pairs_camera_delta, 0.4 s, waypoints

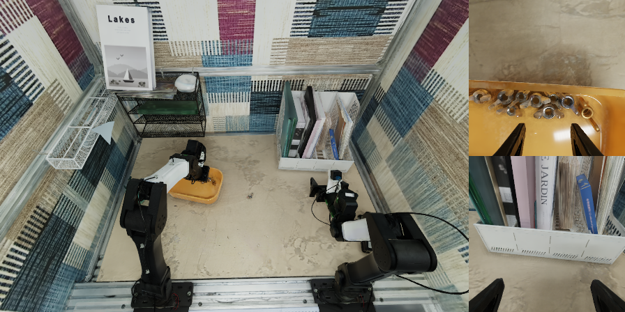R 369 99 912, 0 -62 78, 100 -4 -3, 89. L -151 90 993, 9 28 96, 98 13 -13, 49. Camera 891, -1 -62 -78

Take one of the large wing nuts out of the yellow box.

R: position x=+0 y=+0 z=+0 | L: position x=+1 y=+22 z=+28 rotation rx=-0.3 ry=+0.0 rz=+0.2 grip=+1
